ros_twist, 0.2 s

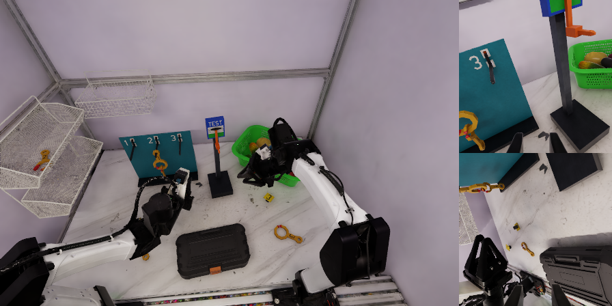R 309 -140 252, 23 68 -70, -26 -65 -72, 24. L 335 54 224, 95 -29 -12, -32 -92 -24, 19. Camera -126 -65 822, 69 -5 -72, -8 -100 -1

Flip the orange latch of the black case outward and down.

right_twist: {linear: {x: -0.001, y: -0.002, z: -0.006}, angular: {x: 0.00, y: 0.00, z: 0.00}}
right_gripper: {position: 0.023}
left_twist: {linear: {x: -0.109, y: -0.039, z: -0.046}, angular: {x: 0.39, y: 0.40, z: -0.42}}
left_gripper: {position: 0.020}
